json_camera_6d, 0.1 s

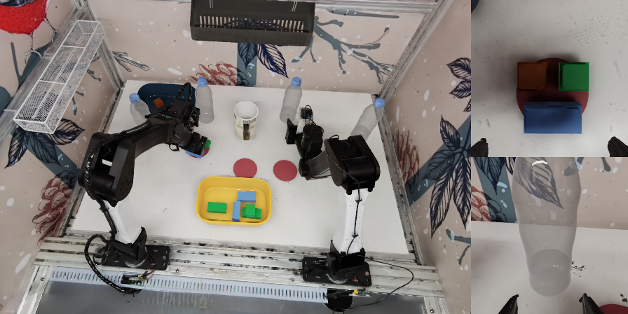R 228 -135 1101, -11 -73 68, 99 -7 9, 48. L -163 -49 1056, 14 16 98, 93 32 -19, 91. Camera 946, 1 -53 -85
{"right": {"position": [0.228, -0.135, 1.101], "rotation": [0.023, -0.682, -0.731, 0.993, -0.067, 0.094], "gripper": 0.048}, "left": {"position": [-0.163, -0.049, 1.056], "rotation": [0.347, -0.932, 0.107, 0.927, 0.324, -0.188], "gripper": 0.091}}

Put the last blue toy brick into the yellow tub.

{"right": {"position": [0.229, -0.163, 1.084], "rotation": [-0.002, -0.574, -0.819, 0.991, -0.111, 0.076], "gripper": 0.049}, "left": {"position": [-0.163, -0.049, 1.056], "rotation": [0.347, -0.932, 0.107, 0.927, 0.323, -0.188], "gripper": 0.091}}
